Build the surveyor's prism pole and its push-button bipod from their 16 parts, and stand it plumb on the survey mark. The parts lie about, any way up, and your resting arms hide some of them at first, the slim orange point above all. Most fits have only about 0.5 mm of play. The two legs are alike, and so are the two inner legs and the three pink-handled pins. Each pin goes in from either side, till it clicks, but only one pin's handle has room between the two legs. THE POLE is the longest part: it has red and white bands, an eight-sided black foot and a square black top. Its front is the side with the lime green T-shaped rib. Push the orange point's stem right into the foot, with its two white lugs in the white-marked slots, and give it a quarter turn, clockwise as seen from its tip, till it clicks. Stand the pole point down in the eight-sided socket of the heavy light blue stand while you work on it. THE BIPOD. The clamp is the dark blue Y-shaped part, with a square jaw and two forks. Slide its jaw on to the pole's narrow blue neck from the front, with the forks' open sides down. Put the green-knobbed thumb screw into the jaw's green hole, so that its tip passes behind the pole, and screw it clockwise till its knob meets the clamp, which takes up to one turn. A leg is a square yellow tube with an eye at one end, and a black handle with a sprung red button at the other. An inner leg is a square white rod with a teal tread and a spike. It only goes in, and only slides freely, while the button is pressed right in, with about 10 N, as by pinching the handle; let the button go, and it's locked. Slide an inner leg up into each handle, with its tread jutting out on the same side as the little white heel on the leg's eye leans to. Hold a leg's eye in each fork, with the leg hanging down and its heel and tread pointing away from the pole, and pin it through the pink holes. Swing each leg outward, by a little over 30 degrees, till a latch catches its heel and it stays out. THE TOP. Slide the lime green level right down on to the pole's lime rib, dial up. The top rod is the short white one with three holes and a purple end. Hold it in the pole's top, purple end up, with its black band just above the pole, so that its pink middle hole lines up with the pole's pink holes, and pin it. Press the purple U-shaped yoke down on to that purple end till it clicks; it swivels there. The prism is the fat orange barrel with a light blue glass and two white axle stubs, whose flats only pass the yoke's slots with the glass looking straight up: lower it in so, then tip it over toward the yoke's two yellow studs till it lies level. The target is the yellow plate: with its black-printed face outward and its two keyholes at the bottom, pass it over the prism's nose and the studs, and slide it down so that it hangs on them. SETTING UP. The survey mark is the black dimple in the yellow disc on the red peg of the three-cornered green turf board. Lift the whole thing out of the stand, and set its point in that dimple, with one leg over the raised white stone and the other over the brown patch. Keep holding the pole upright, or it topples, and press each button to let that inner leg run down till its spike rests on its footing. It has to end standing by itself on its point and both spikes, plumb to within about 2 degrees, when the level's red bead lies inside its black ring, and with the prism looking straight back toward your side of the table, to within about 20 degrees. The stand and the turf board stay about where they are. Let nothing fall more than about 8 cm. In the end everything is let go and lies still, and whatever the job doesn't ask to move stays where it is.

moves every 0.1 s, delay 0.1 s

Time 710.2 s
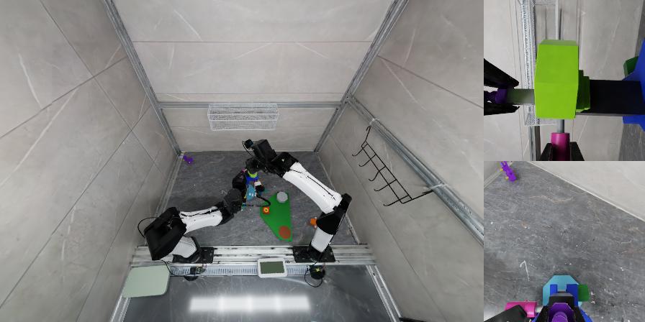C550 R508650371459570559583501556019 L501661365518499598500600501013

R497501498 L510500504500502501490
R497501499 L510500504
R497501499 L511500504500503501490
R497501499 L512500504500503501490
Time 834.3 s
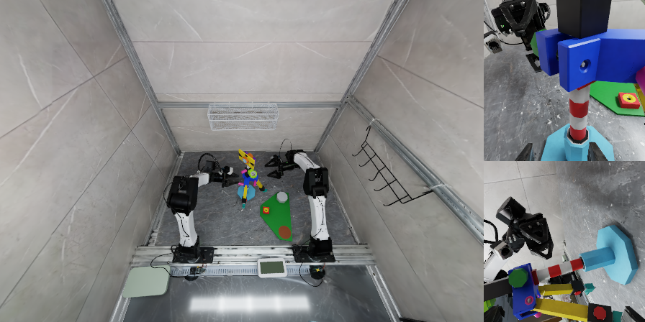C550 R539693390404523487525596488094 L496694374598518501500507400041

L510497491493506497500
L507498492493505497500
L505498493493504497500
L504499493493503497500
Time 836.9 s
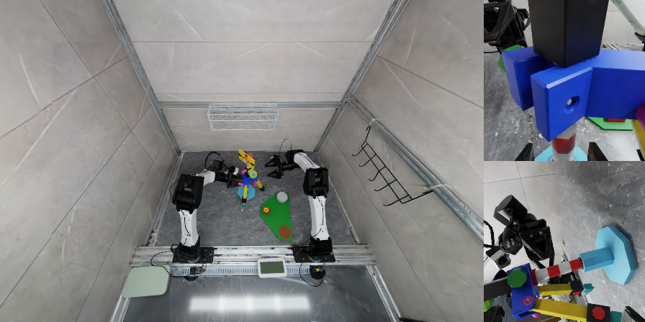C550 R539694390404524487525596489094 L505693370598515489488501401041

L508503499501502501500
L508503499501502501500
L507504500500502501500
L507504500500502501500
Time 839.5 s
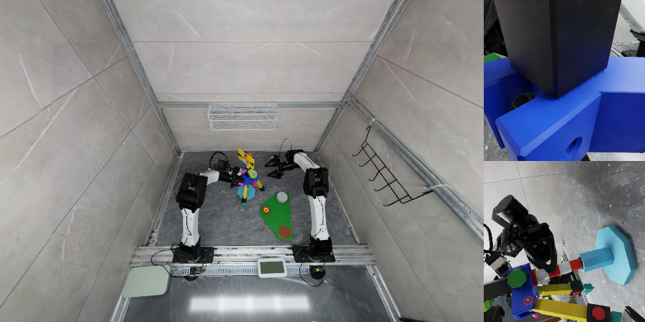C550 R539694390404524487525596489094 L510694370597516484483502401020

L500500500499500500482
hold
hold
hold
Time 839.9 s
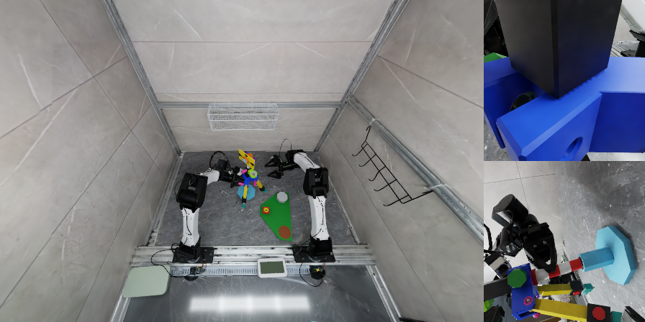C550 R539694390404524487525596489094 L510694370597516484483501401020

hold
L499499500
hold
L499496500501501499490
L499494500501501498490
L499492500501501497490
L499489500501502496490
L499487500501502495490
L499485500502503494490
L499483499502503493490
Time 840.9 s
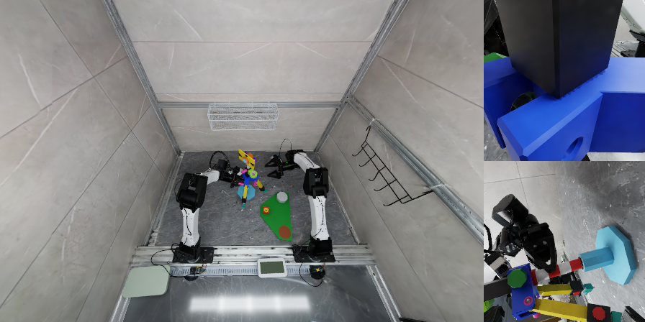C550 R539694390404524487525596489094 L510694370597516484483502401020

L499481499502503492490
L499481499502503492490
L499480499502503492490
L499481499503503492490
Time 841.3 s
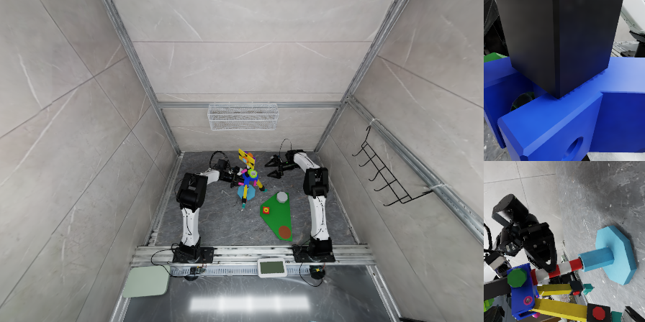C550 R539694390404524487525596489094 L510694370597516484483501401020

L499481499503503492490
L499481499503504492490
L499481499504504492490
L499480499503503493490
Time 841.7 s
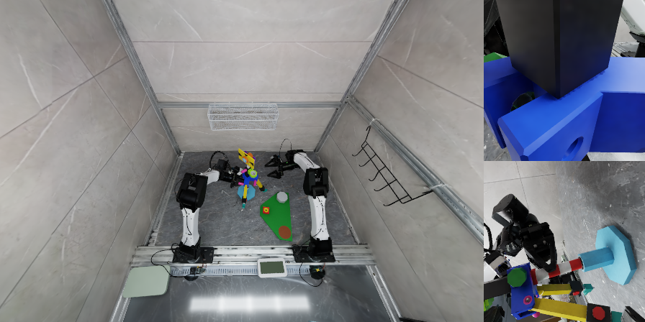C550 R539694390404524487525596489094 L510694370597515483483501401020

L500480499503503493490
L500479499502503494490
L501478499502503494490
L500476499502502494490
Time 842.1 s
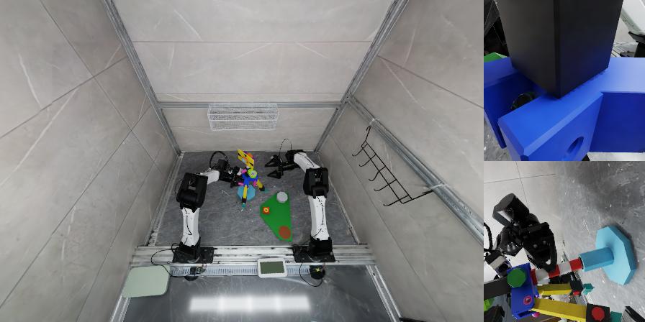C550 R539694390404524487525596489094 L510694370597515483483501401020

L500475498502502495490
L500473498502502495490
L500472498503502495490
L500470498503502495490
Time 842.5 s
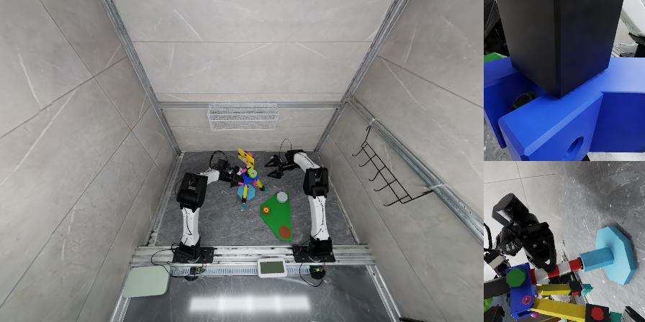C550 R539694390404524487525596489094 L510694370597515483483500401020

L500468498503502495490
L500466498503502496490
L500465498503502496490
L500465498503502496490
L499467497504502495490
L499468497504502495490
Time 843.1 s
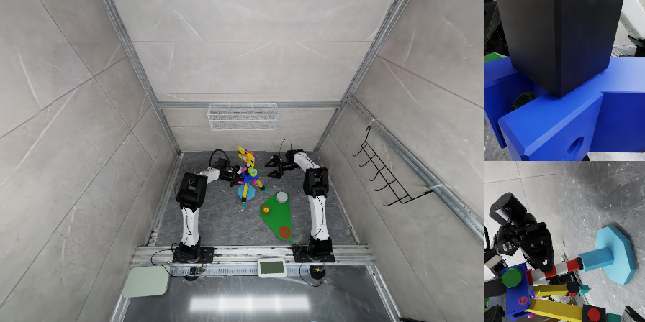C550 R539694390404524487525596489094 L510692370597515483483498402020

L499469497504502495490
L500469497504502495490
L500470497504502495490
L500470496504501495490
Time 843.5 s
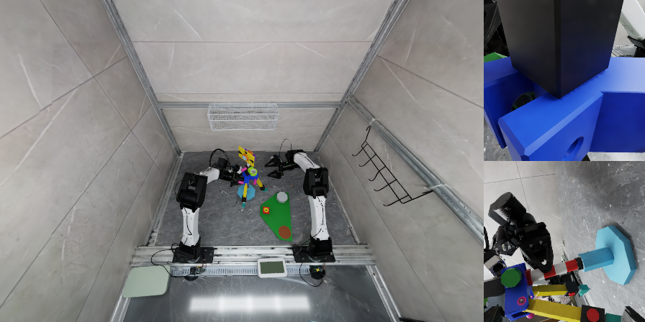C550 R539694390404524487525596489094 L510692370597515483483498402020

L500472497504501495490
L500476497504501496490
L500487497503502496490
L500499498
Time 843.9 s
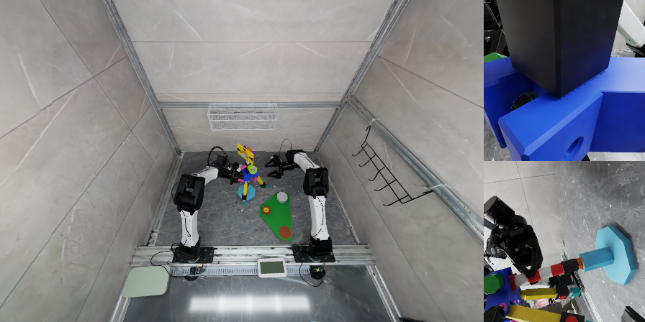C550 R539694390404524487525596489094 L510684370598513483482503402020

L500503499
L500503499
L500503499
L500503500
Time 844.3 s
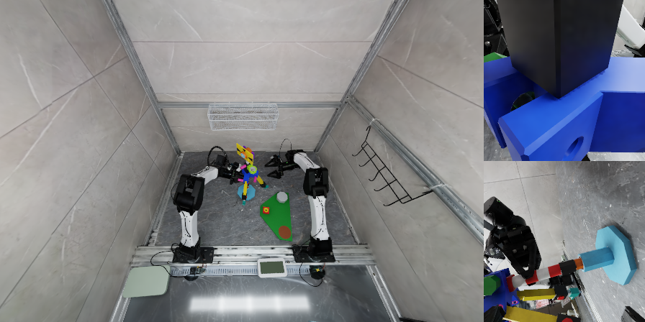C550 R539694390404524487525596489094 L510684370598513483482504402020

L500503500
L500503500
L501503500
L501502500
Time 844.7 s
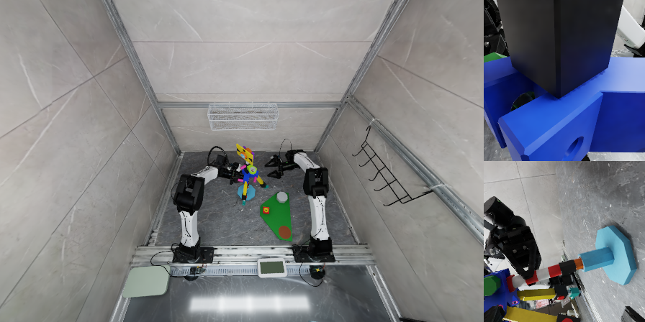C550 R539694390404524487525596489094 L510684369598513483482504402020

L500502500
hold
hold
L500498499
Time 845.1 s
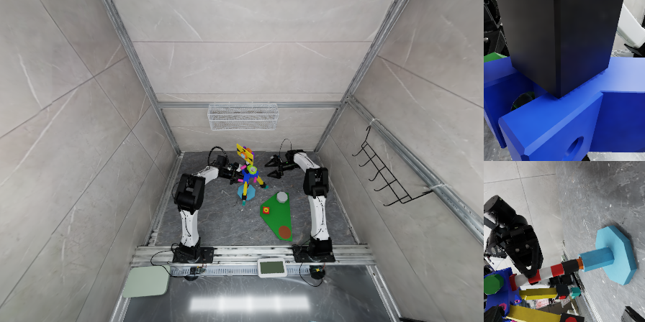C550 R539694390404524487525596489094 L510685370598513482482503402020

L500498498
L500497499
L500495499500500500490
L499491499
L499488499
L499484499
L500481498500499501490
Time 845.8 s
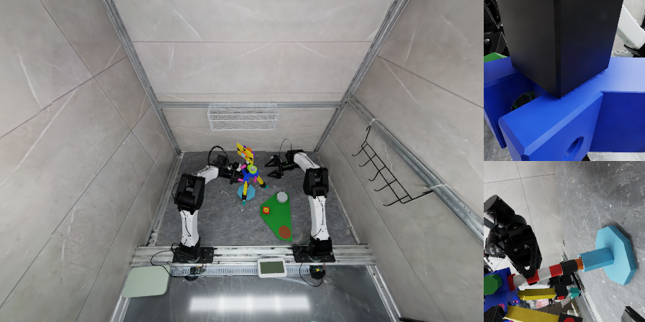C550 R539694390404524487525596489094 L510684370598513482482502402020

L500478498
L499475498
L499471498
L498468497501499501490
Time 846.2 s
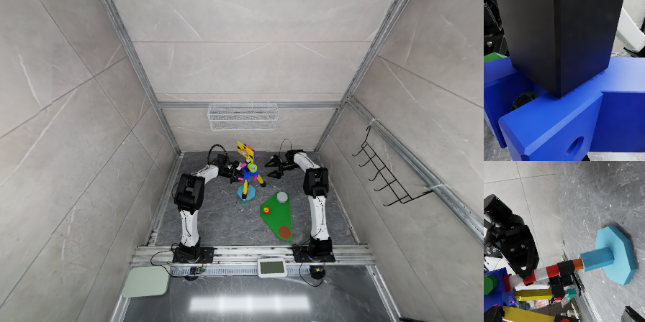C550 R539694390404524487525596489094 L510682370598513482482500402020

L498466497
L498465496
L498467494501499501490
L498471493
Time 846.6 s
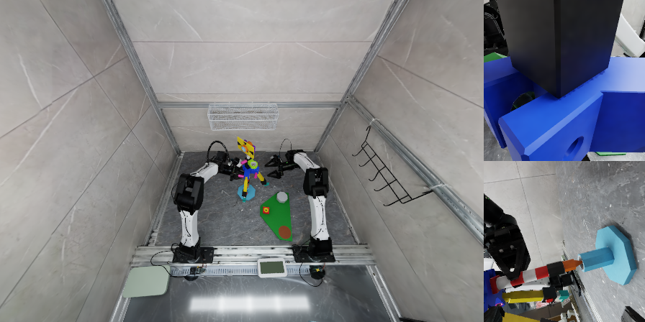C550 R539694390404524487525596489094 L510677372598513482482500402020

L498473493
L498477493500499502490
L498480493
L497482493
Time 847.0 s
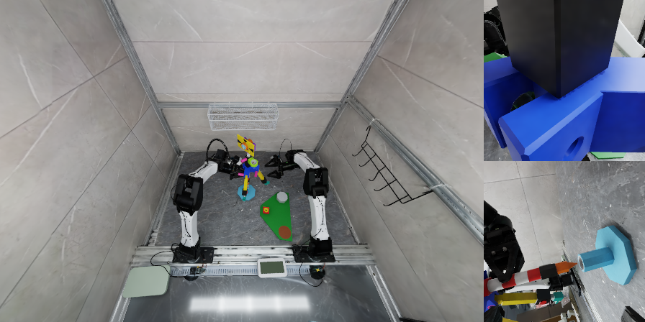C550 R539694390404524487525596489094 L510674371598513482482499402020

L497484494
L498484494
L498483494503499501490
L498485496503499501490
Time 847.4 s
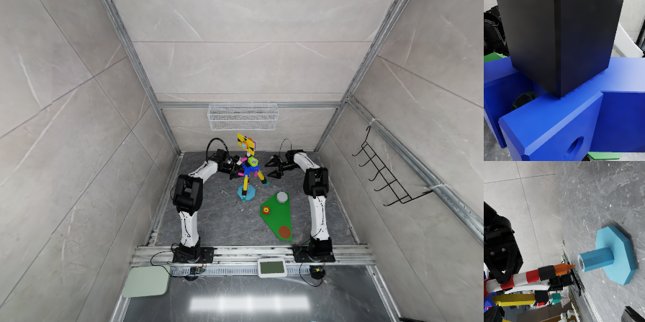C550 R539694390404524487525596489094 L510673371597513482482497402020

L498491498
hold
L500506501
L501508502
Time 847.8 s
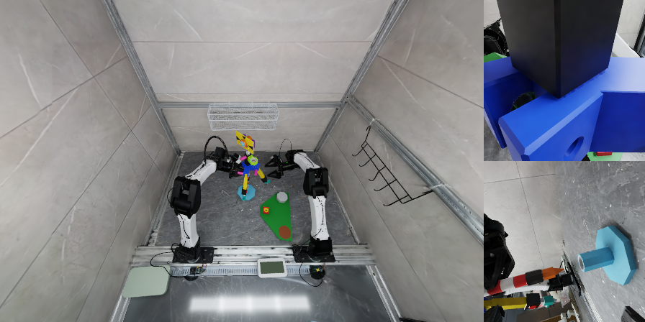C550 R539694390404524487525596489094 L510668369598512482482500402020

L500508502
L500508502
R504499498500501499500 L500504501
R509499496 L500501500500499500490
R520498490500503496500 L501501499501499501490
R530495485501505494500 L502502499502498501490
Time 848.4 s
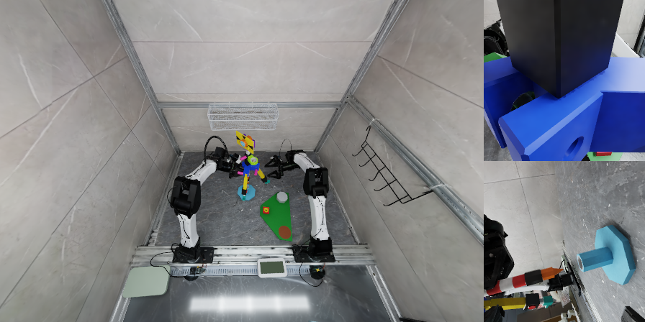C550 R540695390404524487526596487094 L510668369598512482482500402020

R538492478502506492500 L503501498502497501490
R540485477506506491500 L503500498503496501490
R537485474507505491500 L505498499504495502490
R534490471506505491500 L507497500505495502490
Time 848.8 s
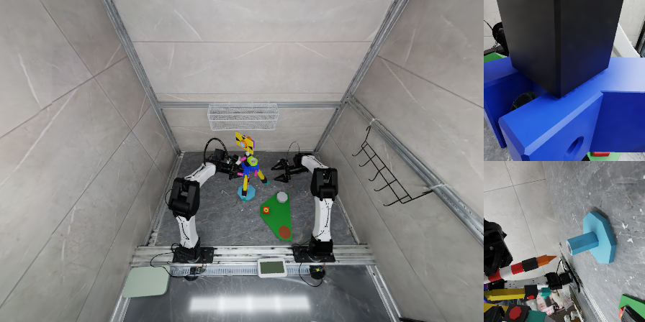C550 R552694383405530494531593482094 L509669368598511484484498401020

R532496468505504491500 L508498500505494502490
R531499466504504490500 L509499500504493502490
R529501464504504490500 L509500501504492502490
R527502462504504490500 L510499502505491502490
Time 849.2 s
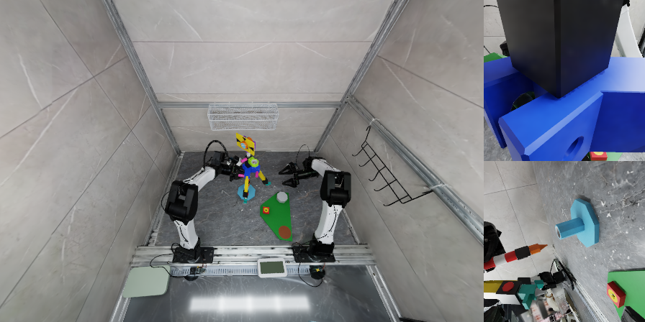C550 R562694372407537500536591479094 L511669365598512486486497401020

R524503461503503491500 L511498503506490502490
R522505461503503491500 L511497503507489502490
R520507459502503491500 L512496503507488501490
R518509457502502491500 L512495503508486501490
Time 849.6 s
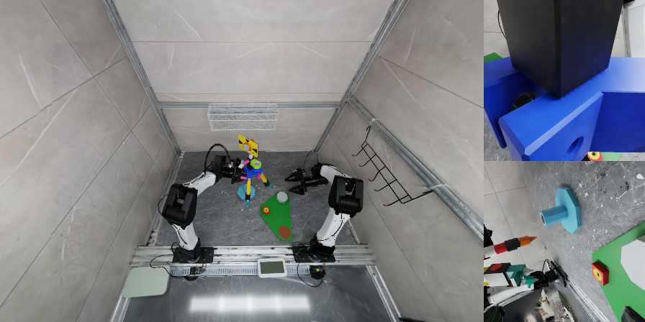C550 R569695360410543504541588476094 L513670362599513489490495401020

R515510458502502491500 L514494503508484500490
R513511460502502491500 L515493503508483500490
R509510468501501493500 L516491504509481499490
R507508475502500494500 L516490505510479499490
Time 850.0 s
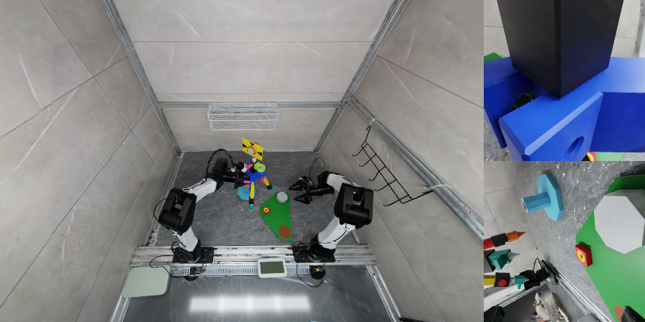C550 R573698348413549507546585473094 L517671356599515495496492400020

R504505485502499496500 L516489506510478498490
R503504490502499497500 L515488507511476498490
R502502493502499497500 L515487508512475497490
R501501494 L514486509512474496490
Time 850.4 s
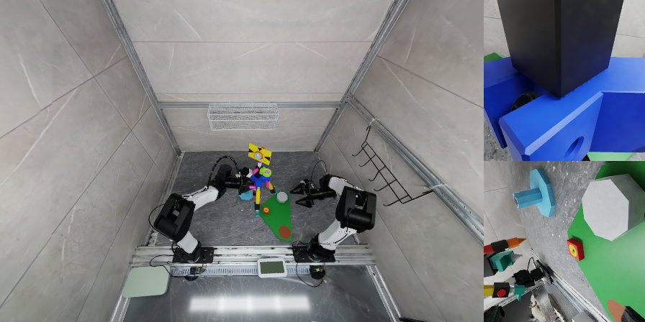C550 R574699346414551508547584474094 L521674351598518503505490401020

R501501493 L514485511513474495490
R501500493 L513483513514473494490
R501500494 L512480514515473493490
R500500497 L511477514515473492490
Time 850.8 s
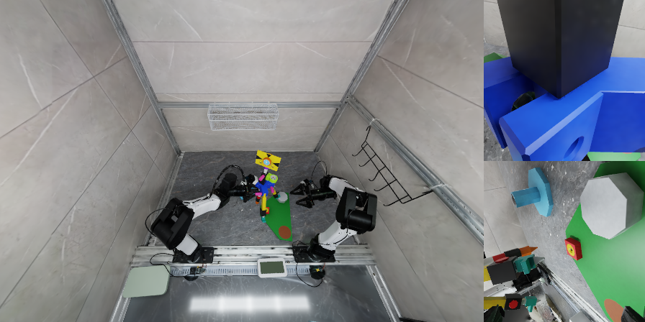C550 R574699345415552508549584475094 L527680344596525515518488402020

R500501498 L510473515516473491490
L509470517517473489490
L508466518517473488490
L507463519518473487490
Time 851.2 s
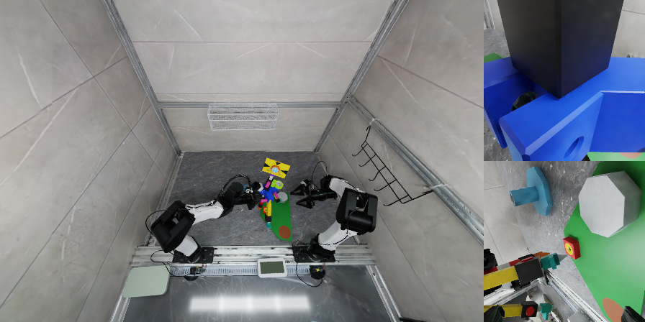C550 R574699345415553508550583476094 L532686339592531525529490405020

L507461520518474486490
L506459520518475484490
L505458521517476483490
L505458521516476483490
